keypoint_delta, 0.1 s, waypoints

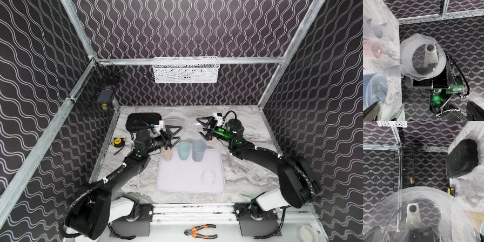R 86 622 484, -86 7 51, 9 100 1, 83. L -19 620 427, 87 6 50, 9 -100 -4, 93. Camera 881, -1 77 63, 100 1 0

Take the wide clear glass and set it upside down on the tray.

R496499490505491498494482503 L492504505492484504507494499
